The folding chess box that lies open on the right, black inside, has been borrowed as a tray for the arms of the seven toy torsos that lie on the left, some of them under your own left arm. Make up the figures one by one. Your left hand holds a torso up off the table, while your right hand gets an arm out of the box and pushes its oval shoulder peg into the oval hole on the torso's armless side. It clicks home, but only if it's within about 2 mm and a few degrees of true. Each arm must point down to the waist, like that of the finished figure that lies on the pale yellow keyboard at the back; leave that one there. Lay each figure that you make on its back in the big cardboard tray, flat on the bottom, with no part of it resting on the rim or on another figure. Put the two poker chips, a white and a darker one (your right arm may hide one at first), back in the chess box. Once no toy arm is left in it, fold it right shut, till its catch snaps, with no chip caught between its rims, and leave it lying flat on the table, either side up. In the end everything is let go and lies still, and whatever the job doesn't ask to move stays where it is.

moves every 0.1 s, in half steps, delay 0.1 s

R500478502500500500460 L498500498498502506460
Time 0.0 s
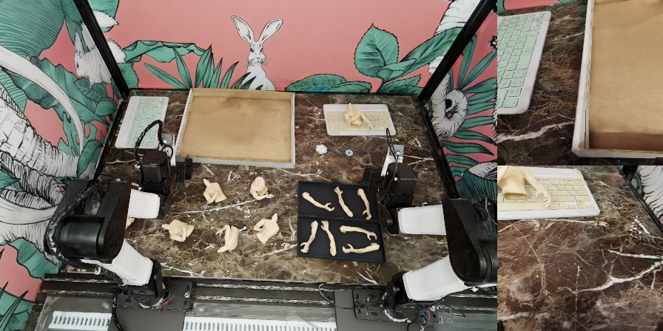C558 R600691370532543584595483472092 L436691383495543590599515499091

R500454506500500502460 L494502498493504510460
R497440510495506514460 L488502493487510519460
R495432516492512528475 L484496493484514525480
R494462508484520539484 L482486493484518529489
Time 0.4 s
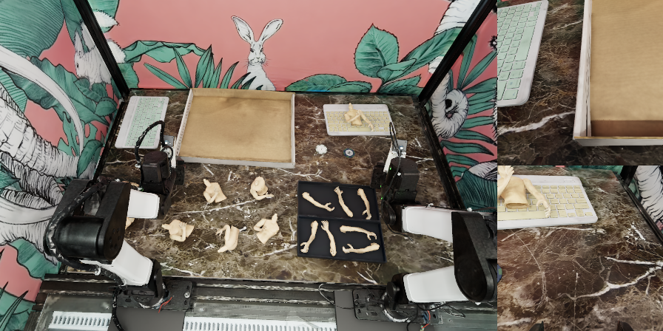C558 R600685371532543584595486471038 L435694381494548587598519496038

R493498492473522544500 L486482495482522531500
R489524477469526548500 L489486489480524533500
R488526473469528548500 L487490483478526533500
R488518473473530546500 L487492479476528531500
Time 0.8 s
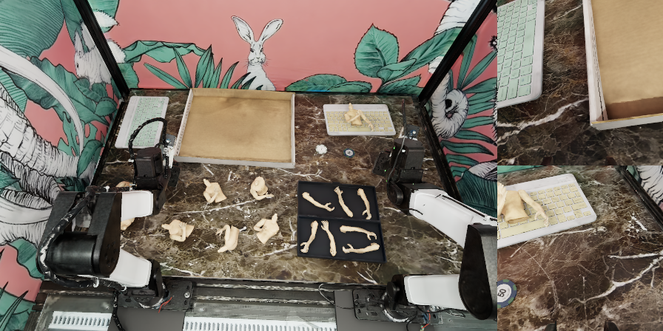C558 R599680373532556577592501461028 L432693379493555583593533486033

R486514473475532547500 L487492477476528529500
R486514471475534545500 L492490475476530529500
R486518469473536542500 L494492472474532526500
R484518465473538540500 L494492468474532524500
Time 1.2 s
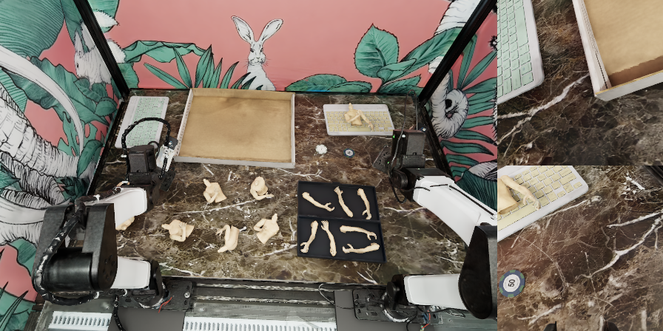C558 R598680370530569566583515447028 L429693375494565576585543470032

R484516461474538538500 L492492465473532522500
R483514457474540536500 L494492462473534520500
R485510455472542536500 L497492458473536518500
R483508453470542534500 L501492454473536516500
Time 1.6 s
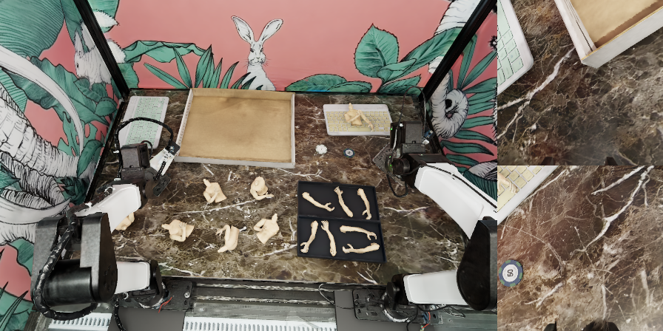C558 R597681367528580553569522431028 L426693370495574567575547453032

R481508449470544532500 L501492452473538516500
R480508443468544530500 L503490450473538512500
R478508438466544528500 L503490448471538510500
R476506436464544528500 L508488444471538508500
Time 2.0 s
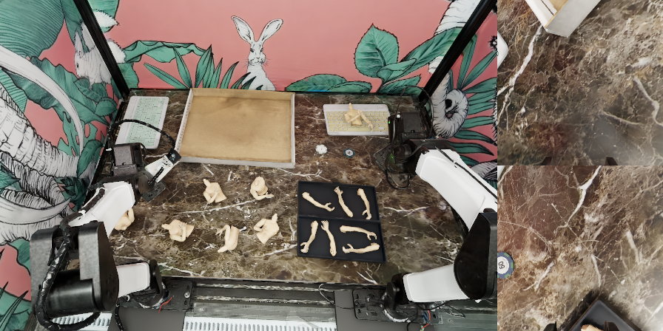C558 R595681362524589539550523416028 L425694363498583556563545436032

R474504436464544526500 L510488442472540506500
R470506432462544524500 L512488439472540502500
R466506430460544524500 L512488437472540500500
R462506428457544521500 L516484435472540498500
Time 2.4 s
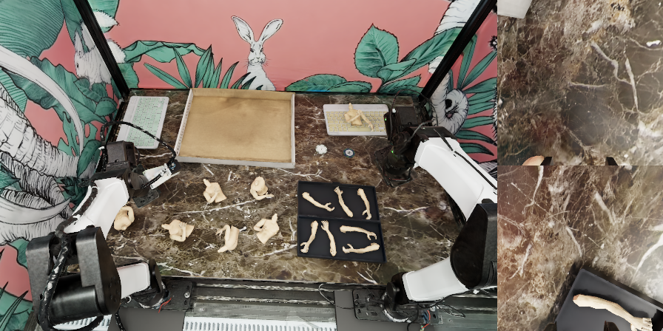C558 R591681356519596523529516406028 L425693355503590544549537421032

R461506425455542521500 L518482433472540494500
R455508423453540521500 L522480431472540492500
R451510421451538521500 L522478429471540488500
R445510420449538521500 L527476428471540486500
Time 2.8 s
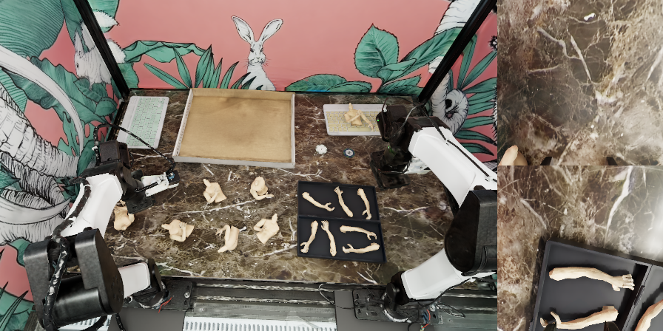C558 R586683350511599503510502401028 L425692346509595530535525410032

R443510422449536521500 L529472428473540484500
R458504435459526513500 L526478443479530485500
R462500439459524511500 L528478444479528483500
R465496444461524510500 L527476448481526483500
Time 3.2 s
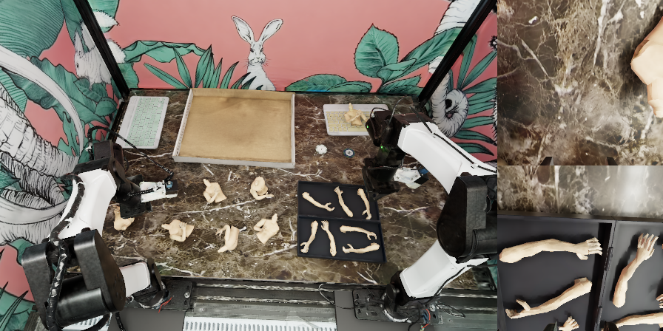C558 R578686343501599485497485401028 L426690339515597518520515403032

R465498446461524510500 L527474450481524481500
R475496450468518506500 L524478461485518483500
R481498457472514504500 L522480465487514483500
R486500461476510502500 L522482469489512485500
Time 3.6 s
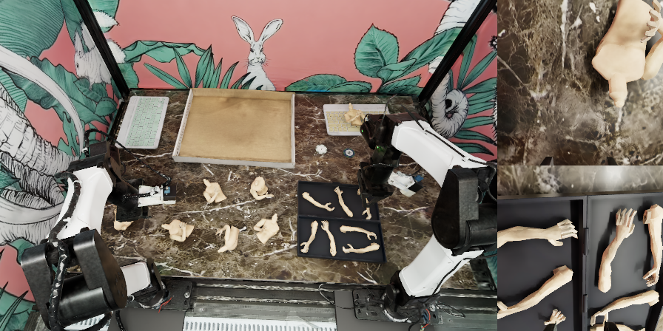C558 R574687339495597475489475404028 L428688334520597510511508401032

R488506461476508500500 L520482473491510485500
R490508461476506500500 L520480475491508487500
R491510459476506500500 L517480477491508487500
R491514459476506500500 L517480477491508485500
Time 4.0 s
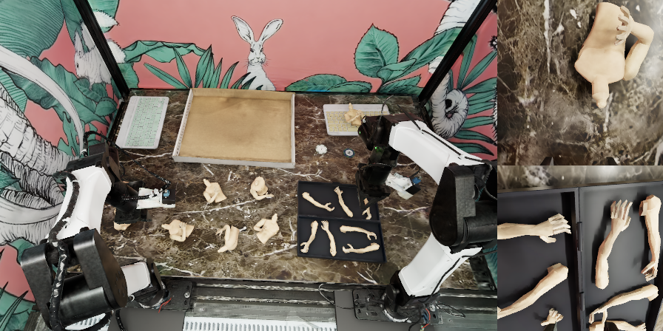C558 R573688339493596472486472405028 L429687331523597506507505400032

R493512459476506500500 L517482477491506485500
R494508466480506499500 L517484481493504488500
R496502470482504499500 L517484485495504490500
R498500470484504499500 L517484487495502490500
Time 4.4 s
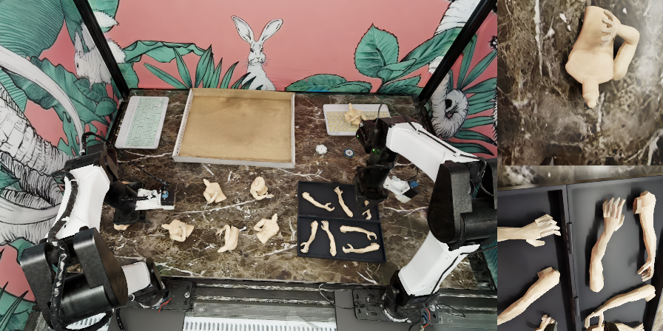C558 R572690337492595469484468407028 L429686330525597504504503400032

R498498470484502499500 L515486489495502490500
R498498470484502499500 L515486489497502490500
R500498472484502499500 L513488491497500492500
R500498476486500499500 L511494491496500494500
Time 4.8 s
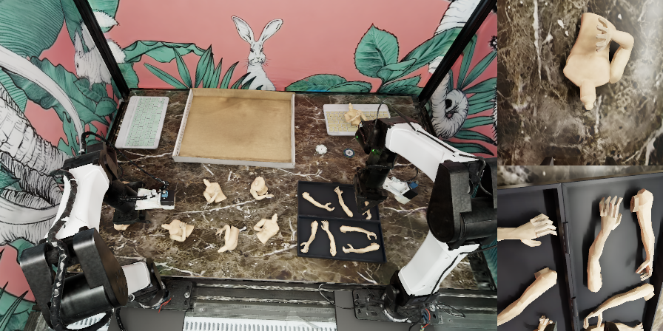C558 R572691336491594467484466407028 L430685329527596503504502400032

R501496482490500499500 L506496494
R501496488
R500496494
hold
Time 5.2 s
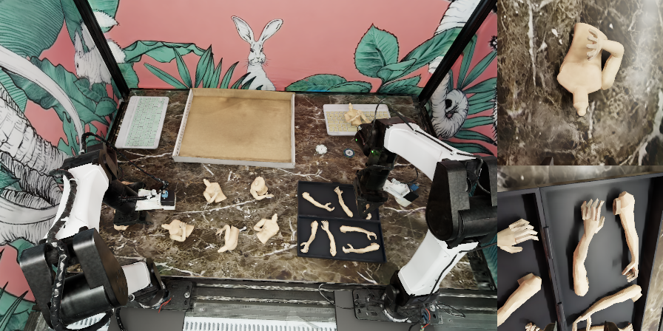C558 R572690334492592462483461409028 L431685328529596501504500400032

hold
hold
hold
R501504492 L502514502
R501510484 L508528504
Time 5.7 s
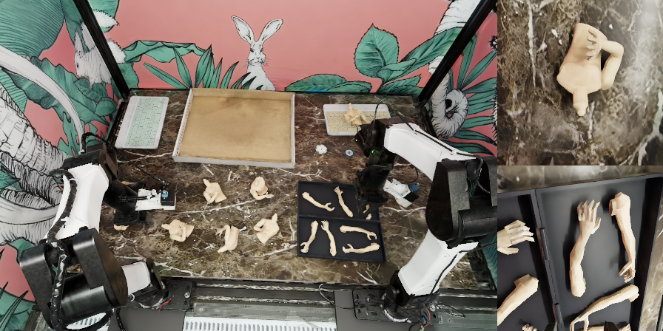C558 R572690333492592462483461410028 L431685328529596501504500400032

R499534480 L516554505
R497548490508500501500 L522572501
R496548504512500501500 L520568503
R495544514516502501500 L513560509
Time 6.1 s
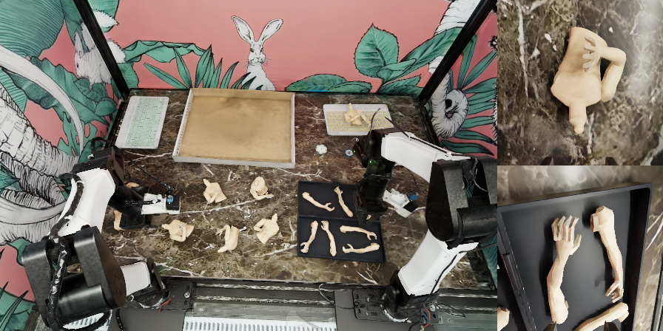C558 R572696327493589456483455412028 L434691328529596500502500400032

R495540518516502501500 L511550511
R495538514514502501500 L512546507
R495532516512500503500 L510540505
R495528516512500503500 L508536504
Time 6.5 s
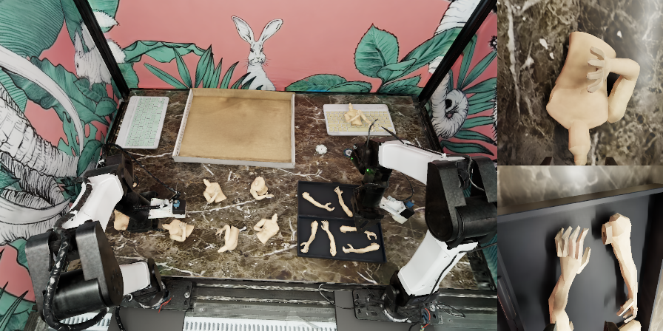C558 R572701326493590458483457411028 L435697328529596501502501400032

R497526514510500503500 L508532502
R497524512508500501500 L508528501
R497522510508500501500 L508522499
R495524510506500500500 L506518496
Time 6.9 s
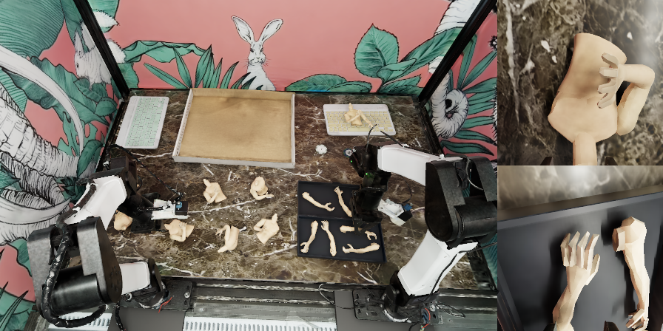C558 R571704326492591460483459410028 L436700329529596502503502400032

R498522508506500500500 L504514494
R497516510506500500500 L504514492
R497512512506502500500 L504514492
R497508512506502500500 L504514492
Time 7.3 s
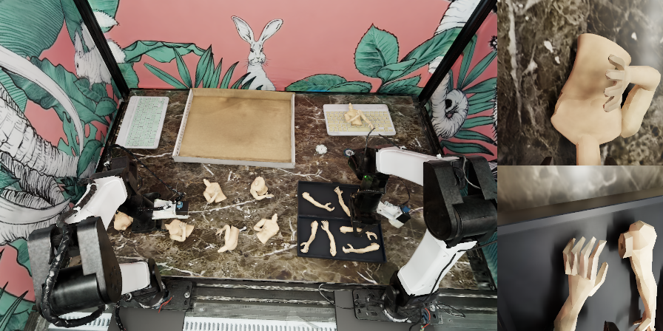C558 R571706325492591460483459410028 L436701330528596503503502400032

R499508512 L504510494
R499508512 L502506498
R499506510
R500504506
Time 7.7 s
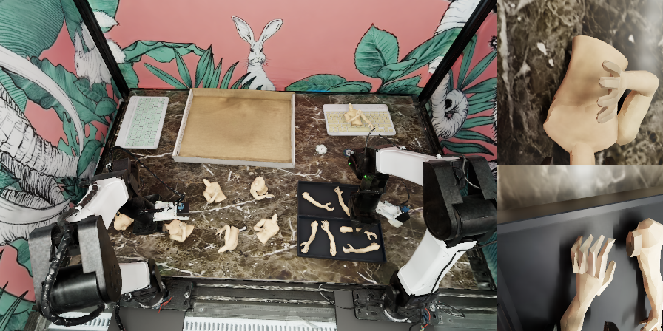C558 R571707326492592461483460410028 L436702329529596502504501400032

R500504506
R500504506
R500504506
R500504506
R500504504
R500504504
R500504504
R500504504
R500504504
R500504504
R500506506502500500473 L500500498498500500468
R499510508502500500473 L500500498498500500468
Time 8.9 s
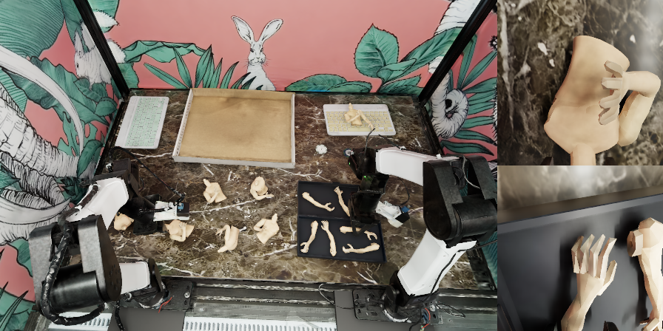C558 R571707326492592462483461410020 L436702329529596502504501400023

R502506502500498500489 L500500498500500500487
R502506504500498500489 L500500498500500500487
R502506504500498500489 L500500498500500500487
R500506504
R500506504
R502506504
R502504504
R502504504
R500506504
R500504504
R500506504
R502506504
R502504504
R500504504
R500506504
R500490504 L500476502
R500474506 L500454504
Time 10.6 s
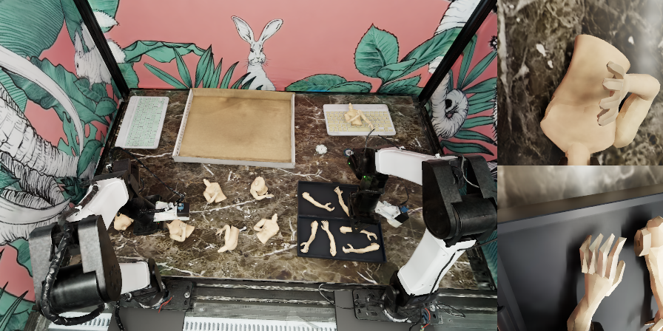C558 R571707326492592462483461410012 L437702328529596502504501400014

R497444514504500506490 L511412511502508506490
R493414520507502512490 L523378523507516512490
R489396519511504519490 L545378521511528519490
R487388513512506525490 L556398509508530525490
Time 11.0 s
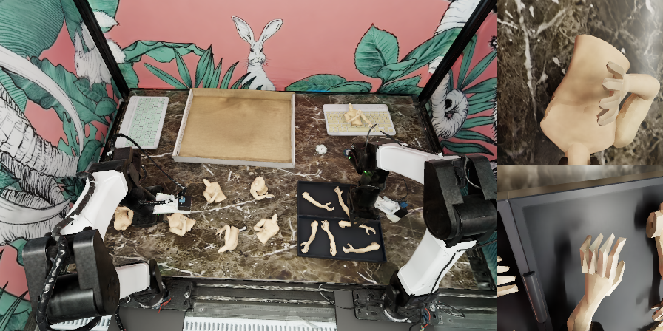C558 R570704331489594466483465408012 L440690331527596503496504400014

R488392507512504529490 L558424504508530529490
R486400503510504531490 L551434513514526531490
R484406503512502531490 L544436535524520534490
R484406503514500531490 L541436553530518534490
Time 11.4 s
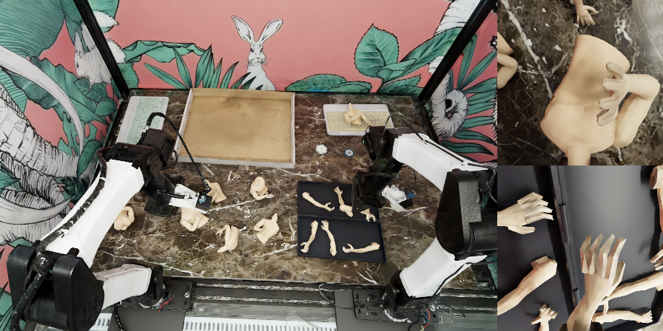C558 R568692337476594478482473405012 L452678331517599504473508404014

R484404505516500531490 L542436567534516534490
R486404507518500531490 L545436577538514534490
R486404505520500531490 L551432581542514533490
R486404505522498531490 L557430584546512531490
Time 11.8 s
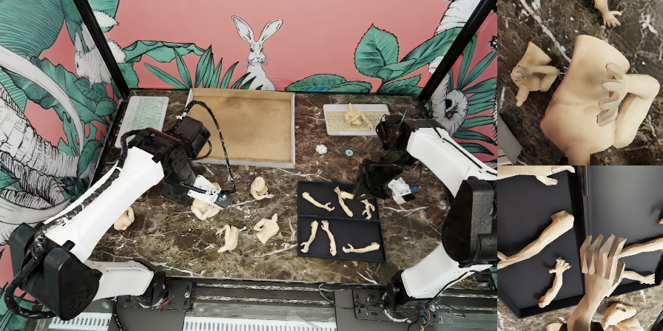C558 R567683342463592488482480404012 L461670338503599515456515411014

R486408503522498529490 L557432580548510527490
R486410501520496529490 L557434576547508525490
R486422497518496525490 L548442565543504521490
R488422495517496523490 L552440563543502517490
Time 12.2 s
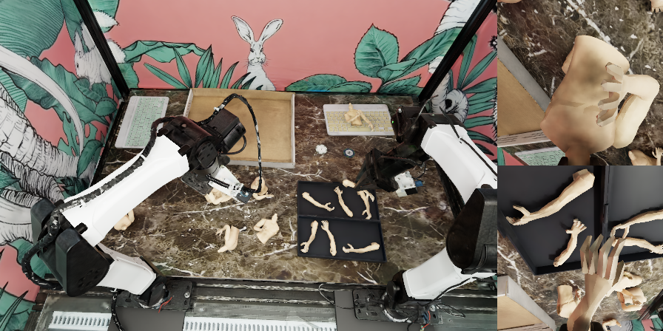C558 R566675346451587498482488402012 L472662346493595531444522420014

R490420497519496523490 L558438562545504515490
R492420498519498523490 L560436560543504513490
R492420498521498523490 L569436556545504511490
R492420496521498523490 L571434553546502509490
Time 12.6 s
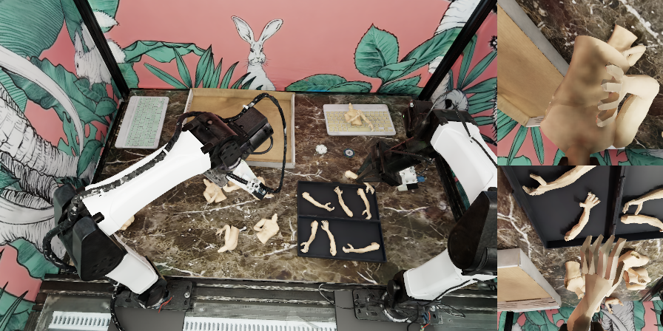C558 R566669348444582505482494402012 L481657351488588546436528428014

R490420497521496523490 L573434549546502507490
R492420499523496523490 L577432543548502505490
R492420499523496523490 L578432539550502503490
R494422498523498523490 L582430535550502501490
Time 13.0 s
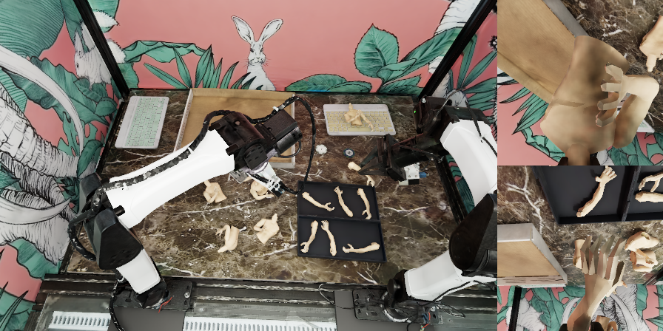C558 R566663351436576512481500402012 L492651354486579559430534438014

R496422500523498523490 L586428529550502499490
R496422500523498523490 L589426524552500497490
R496422502523498523490 L591426518552500495490
R492432496519496519490 L563440518543498493490
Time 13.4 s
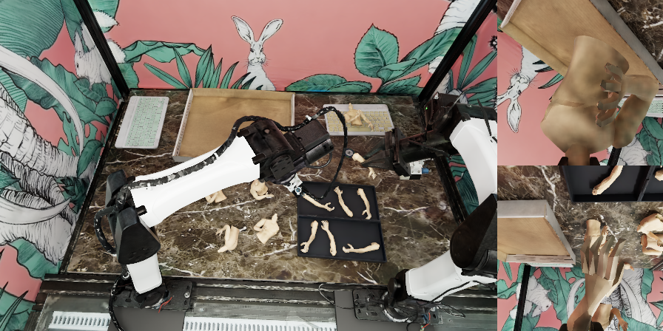C558 R568657354430569519479506402012 L505645355488568572424541449014

R494436496519496519490 L563440512543496491490
R496436498519498519490 L568438506545498489490
R500432502521498521490 L584434499549498489490
R496440498517498517490 L570446498541498489490
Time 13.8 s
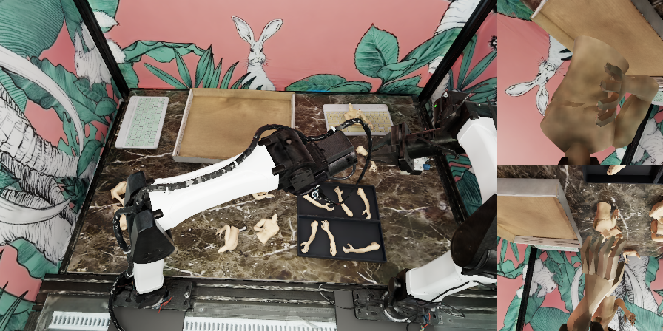C558 R568653356426562524478511403012 L515641353491557581422546458014

R494440500519498517490 L568450494541498487490
R494442500519498519490 L569452490543496485490
R498436504523500521490 L581448481547498483490
R498442502521500517490 L569454486539498482490
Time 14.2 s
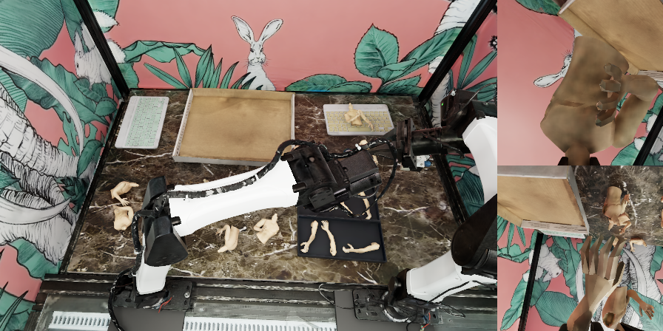C558 R569649358422556528476515404012 L525638349494547588420550468014

R484450497521498515490 L557482494533496482490
R473456490519498513490 L542498505529492482490
R467462486517498513490 L538514506527492484490
R467460482515498511490 L536520504525492488490
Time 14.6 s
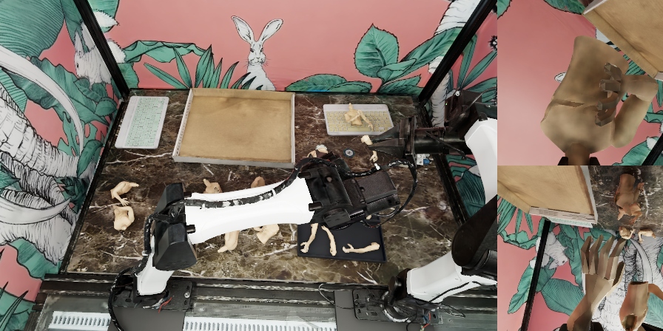C558 R569647359420550532473519405012 L533639346498538592421556475014

R463462482515498509490 L536504506521494487490
R463468482511498509490 L534482508519494487490
R463474480510498507490 L527470512519494487490
R469472482510498507490 L523466511517494487490
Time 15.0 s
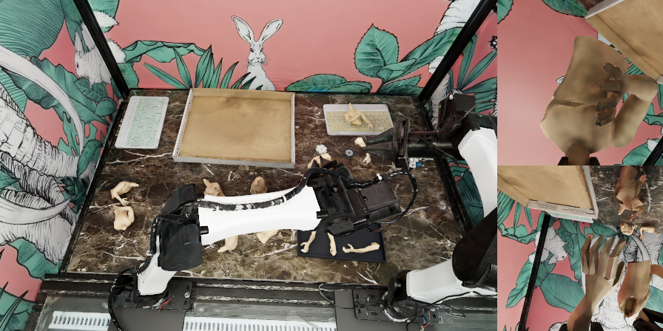C558 R564648358419547533473520406012 L536645346498536593421556477014

R473472484510498505490 L521462511517492487490
R479470485510498505490 L517464511517492487490
R479472483508498504490 L517466511515492489490
R479474481508498502490 L513470511515492491490
